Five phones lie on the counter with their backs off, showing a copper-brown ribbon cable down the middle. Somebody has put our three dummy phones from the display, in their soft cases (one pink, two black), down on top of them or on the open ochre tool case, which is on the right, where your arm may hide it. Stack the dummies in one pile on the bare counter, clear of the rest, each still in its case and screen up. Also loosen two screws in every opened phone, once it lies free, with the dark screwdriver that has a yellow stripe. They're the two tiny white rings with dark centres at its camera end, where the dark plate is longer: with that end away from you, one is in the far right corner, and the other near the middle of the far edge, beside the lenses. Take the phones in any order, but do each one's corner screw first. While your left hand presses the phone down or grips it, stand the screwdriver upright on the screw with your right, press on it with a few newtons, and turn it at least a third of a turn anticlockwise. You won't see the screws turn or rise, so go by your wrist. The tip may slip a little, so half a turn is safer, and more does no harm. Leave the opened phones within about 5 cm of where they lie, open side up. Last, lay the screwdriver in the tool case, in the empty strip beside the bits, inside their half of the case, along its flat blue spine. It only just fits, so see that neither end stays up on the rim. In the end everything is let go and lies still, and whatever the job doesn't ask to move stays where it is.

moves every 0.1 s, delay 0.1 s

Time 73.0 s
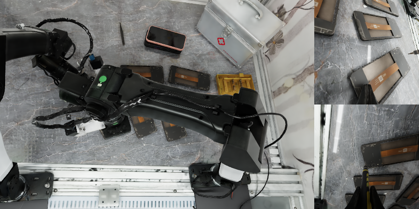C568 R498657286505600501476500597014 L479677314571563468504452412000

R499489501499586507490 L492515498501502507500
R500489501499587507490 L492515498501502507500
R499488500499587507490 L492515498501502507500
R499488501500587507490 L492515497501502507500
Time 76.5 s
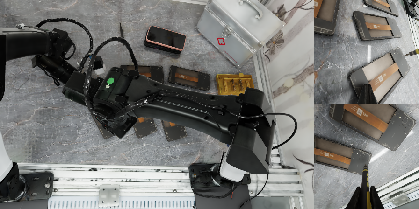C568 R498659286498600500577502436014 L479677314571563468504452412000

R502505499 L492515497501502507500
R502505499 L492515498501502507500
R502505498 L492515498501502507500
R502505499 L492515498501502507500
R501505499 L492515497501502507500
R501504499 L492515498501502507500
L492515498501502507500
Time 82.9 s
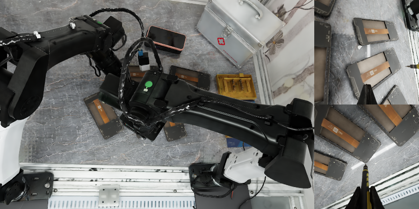C568 R517656284502600499584498445014 L509669317561570462499453412000

R499504501501515506490 L507493501500499497500
R499504501501515505490 L506494501500499497500
R498500501501512505490 L505494500499499497500
R498497501502508505490 L505493500499499497500
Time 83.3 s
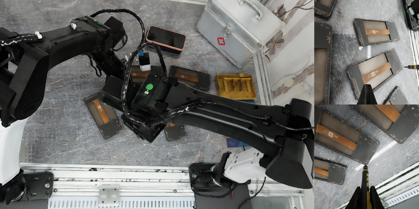C568 R517659284501600499577499436014 L509670318561570463499454411000

R499497500502505505490 L505492499
R500497500501504504490 L505492499499499497500
R500496500501503504490 L505491500499499497500
R499495500501503504490 L504491499
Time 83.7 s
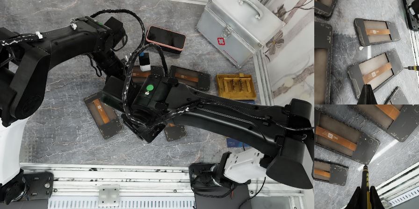C568 R516659284500600500574500433014 L509670318561570463499454411000

R500496500501502503490 L504492499
R500498500 L503493500
L502494500
L501495501
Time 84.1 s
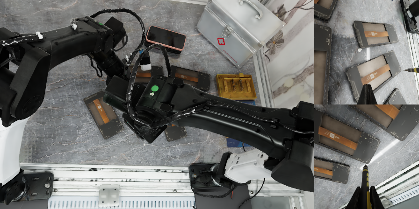C568 R517658284497600501573502432014 L510669318562568462499452412000

L501495501
L500496501
L500496501
L500496501
L500496501
L500496501
L500496501
L500496501
L500497501
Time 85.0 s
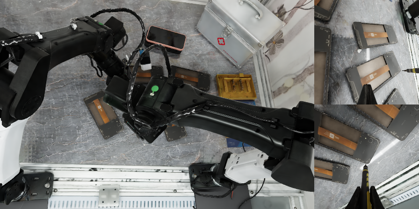C568 R517658284497600500573503432014 L510669318563568462499452412000

hold
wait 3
R499501500 L500511501
R498501500 L500519501
R498501500 L499525500
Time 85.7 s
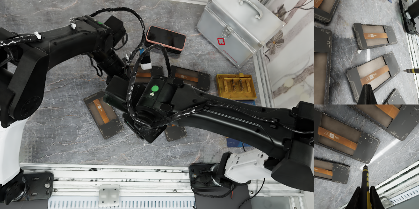C568 R517658284497600500573503432014 L511668318563568463499454411000

R498502500 L498529498
R498503500499500499490 L498530498
R498504500 L498530499
R499505500 L497530498497500502500
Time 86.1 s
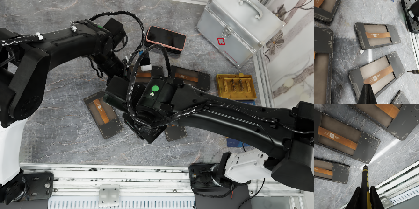C568 R516658284497600500573503432014 L511671319564568465498456410000

R499507500499500498490 L495532496496500503500
R499507500499500497490 L494531495496500503500
R499509500498500497490 L493531495496500503500
R500509500498500496490 L492531496496500503500
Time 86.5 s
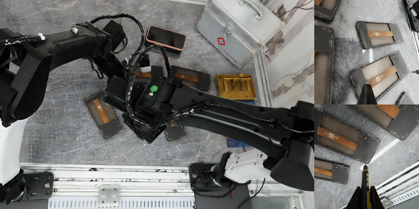C568 R516659284498600500573502432014 L511673318565568465497457410000

R499507500499500497490 L493530496496500503500
R499505500 L494528496496501503500
R498503500 L494525496496501503500
R498503500 L494524496496500503500
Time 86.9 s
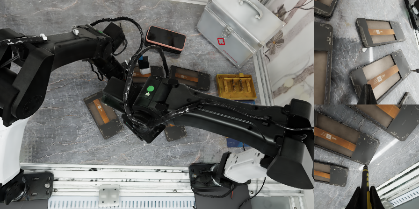C568 R516660284499600499573500432014 L511675318565568465497457410000

R498503500 L494523497496500503500
R499503500 L494522496496500503500
R499502501 L494520496496500503500
R499501501 L495514498497500503500
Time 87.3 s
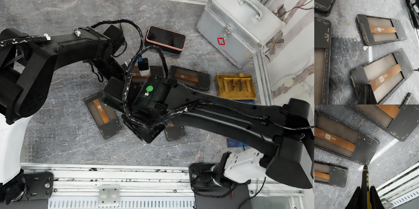C568 R517660284500600499573499432014 L511677318565567464496455411000

R498501501 L495514498498500504500
L495513498499500505500
L495513498500500506500
L494513498500500506500
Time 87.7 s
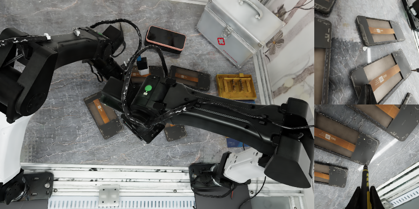C568 R516660284500600499573499432014 L511677318566565463496453412000

L494513498500500506500
L494513499500500506500
L494513498500500506500
L494513498500500506500
L494513498500500506500
R501504500499500499490 L494513498500500506500
R501507500499500498490 L494513498500500506500
R501508500499500497490 L494513498500500506500
R502510499498500497490 L494513498500500506500
R503510499498476497490 L494513498500500506500
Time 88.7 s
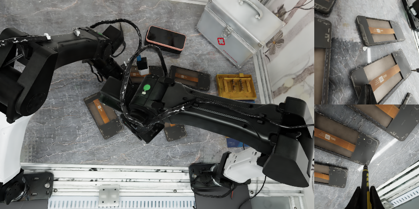C568 R516660284501600498573498431014 L511677318566565463496453412000

R503510499498452498490 L494513498500500506500
R503510499498432498490 L494513498500500506500
R503510499498422499490 L494513498500500506500
R503510500498416499490 L494513498500500506500
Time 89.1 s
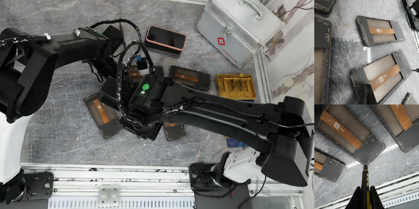C568 R516660284502600498594497465014 L511677318566565463496453412000

R502510500498414499490 L494513499500500506500
R502510500498413499490 L494513499500500506500
R501510501498412499490 L494513499500500506500
R501510501498412499490 L494513498500500506500
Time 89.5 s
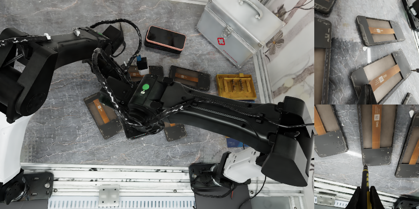C568 R516660284503600498590498543014 L511677318566565463496453412000

R500510501498411500490 L494513498500500506500
R500510501497411500490 L494513498500500506500
R499510500497411500490 L494513498500500506500
R499510500497412500490 L494513498500500506500
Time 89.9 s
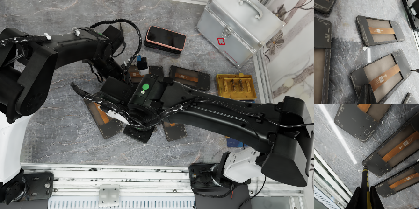C568 R517660284504600499529500596014 L511677318566565463496453412000

R498510500497412500490 L494513499500500506500
R498510499497412500490 L494513498500500506500
R498510498496411500490 L494513498500500506500
R499487498497435500490 L494513498500500506500
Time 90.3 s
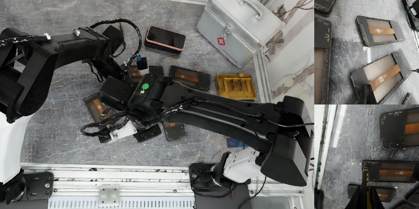C568 R516660285504600500450502586014 L511677318566565463496453412000

R499464497497459500490 L494513499500500506500
R504466499498485501490 L494513498500500506500
R512475499499502502490 L494513498500500506500
R524491497498513500490 L494513498500500506500
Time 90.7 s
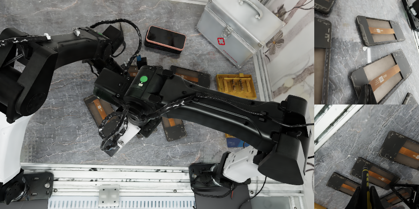C568 R513655286502600501421500561014 L511677318566565463496453412000

R526495496498519501490 L494513498500500506500
R523494497499523503490 L494513498500500506500
R520495498500524504490 L494513498500500506500
R517495500501525505490 L494513498500500506500
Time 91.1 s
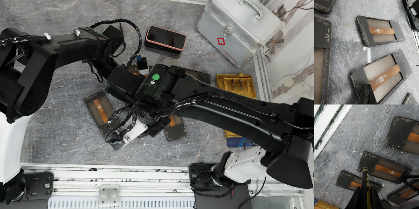C568 R520655287503600501433502574014 L511677318566565463496453412000

R515496501501525505490 L494513498500500506500
R511495500500542505490 L494513498500500506500
R506493498500559505490 L494513499500500506500
R503493496499572505490 L494513498500500506500
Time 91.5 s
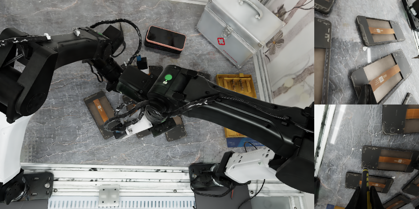C568 R524656288502600501459500591014 L511677318566565463496453412000

R503493496499579505490 L494513498500500506500
R503493495498583505490 L494513498500500506500
R503492495498584505490 L494513498500500506500
R502492495499585505490 L494513498500500506500
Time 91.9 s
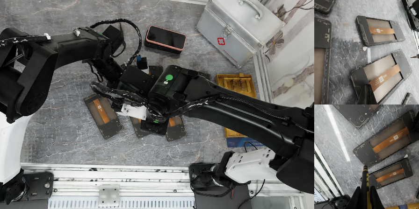C568 R525656288503600501532499595014 L511677318566565463496453412000

R502492495499586505490 L494513499500500506500
R502492495498587505490 L494513499500500506500
R502492495498586505490 L494513498500500506500
R502492494498586505490 L494513498500500506500
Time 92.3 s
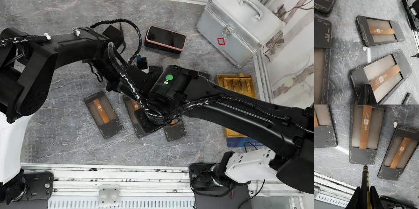C568 R525656288502600500591498541014 L511677318566565463496453412000

R502492494498586505490 L494513498500500506500
R502492494498586505490 L494513498500500506500
R501492494498587505490 L494513498500500506500
R501496494499563505490 L494513498500500506500
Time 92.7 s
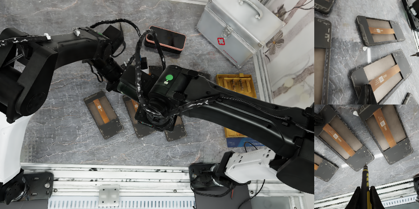C568 R525656288502600500592498460014 L511677318566565463496453412000

R501499494499539504490 L494513498500500506500
R502502495499520504490 L494513498500500506500
R501502496500510504490 L494513498500500506500
R501502496500505504490 L494513499500500506500
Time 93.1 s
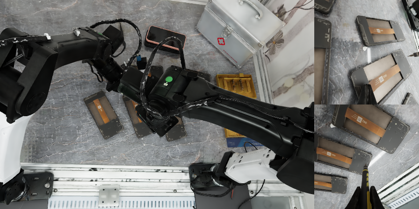C568 R525658288501600500568499427014 L511677318566565463496453412000

R500502496500502504490 L494513498500500506500
R500500496500501504490 L494513499500500506500
R500497496500500503490 L494513498500500506500
R500495496499500503490 L494513498500500506500
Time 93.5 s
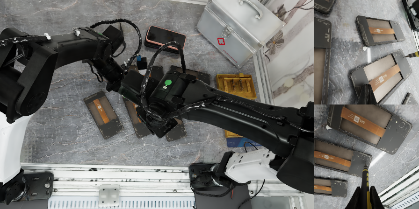C568 R525661288501600501566500424014 L511677318566565463496453412000

R501494496499500503490 L494513498500500506500
R501494496 L494513498500500506500
R501494496 L494513498500500506500
R501494496 L494513498500500506500
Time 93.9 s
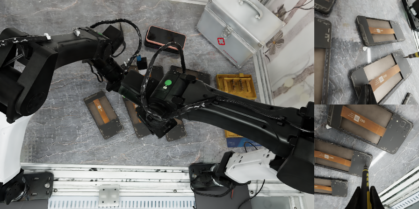C568 R525660288500600500565500424014 L511677318566565463496453412000

R501496496 L494513498500500506500
R502499497 L494513498500500506500
R502501498 L494513499500500506500
R502501499 L494513499500500506500
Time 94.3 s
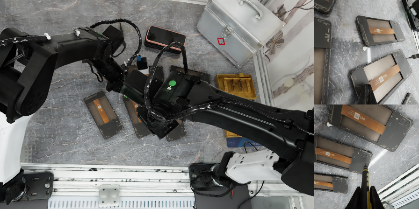C568 R525659287497600500565502424014 L511677318566565463496453412000

L494513498500500506500
L494513498500500506500
L494513498500500506500
R501501500 L494513498500500506500
R502503499500499498490 L494513498500500506500
R502504499 L494513498500500506500
R502505500499500498490 L494513498500500506500
R501504501 L494513498500500506500
R500503501 L494513499500500506500
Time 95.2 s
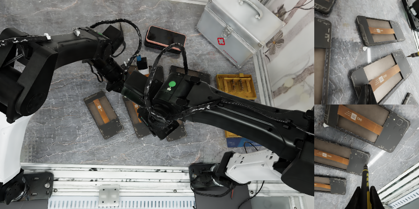C568 R526660287498600499565500424014 L511677318566565463496453412000

R500503500 L494513498500500506500
R500503500 L494513498500500506500
R500503501 L494513498500500506500
R500503501 L494513498500500506500
R500503501 L494513498500500506500
L494513498500500506500
L494513498500500506500
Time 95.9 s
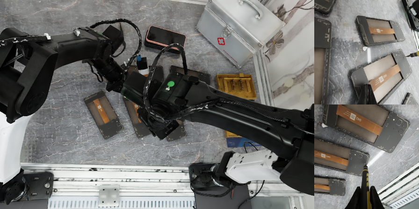C568 R526660287499600499565499424014 L511677318566565463496453412000

L494513498500500506500
L494513499500500506500
L494513499500500506500
L494513499500500506500
R500503500500499499490 L494513498500500506500
R500506500499499498490 L494513498500500506500
R500507500499500497490 L494513498500500506500
R501509500499500497490 L494513498500500506500
R502509499499476497490 L494513498500500506500
R503509499499452498490 L494513498500500506500
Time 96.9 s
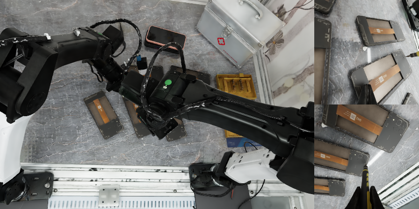C568 R526660287501600498567498426014 L511677318566565463496453412000

R503508500499433498490 L494513498500500506500
R503508500498423499490 L494513498500500506500
R503508500498418499490 L494513498500500506500
R503509500498416499490 L494513498500500506500
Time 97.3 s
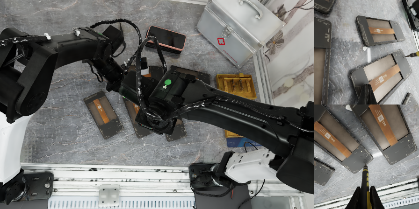C568 R526660287502600498597498476014 L511677318566565463496453412000

R502508499498415499490 L494513498500500506500
R502508499498414499490 L494513499500500506500
R502508499498413499490 L494513498500500506500
R501508499498413499490 L494513498500500506500
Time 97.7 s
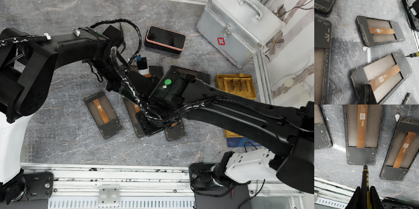C568 R526660287503600498584498554014 L511677318566565463496453412000

R501509499497413499490 L494513498500500506500
R501509499497413499490 L494513499500500506500
R500509499497413499490 L494513499500500506500
R500509498497413500490 L494513498500500506500
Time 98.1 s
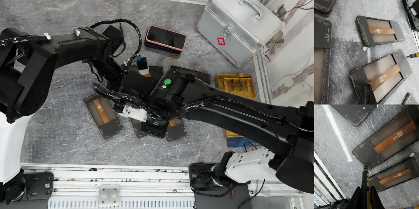C568 R526660288503600500517500599014 L511677318566565463496453412000

R500509498497413500490 L494513498500500506500
R501509498497414499490 L494513498500500506500
R501494497497437499490 L494513498500500506500
R502479497497461499490 L494513498500500506500
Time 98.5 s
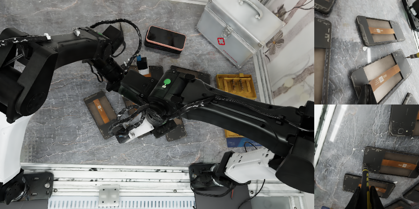C568 R525660288503600500440501580014 L511677318566565463496453412000

R502464497498480499490 L494513498500500506500
R502466497499490501490 L494513498500500506500
R509477495500502501490 L494513498500500506500
R518489491500512501490 L494513499500500506500
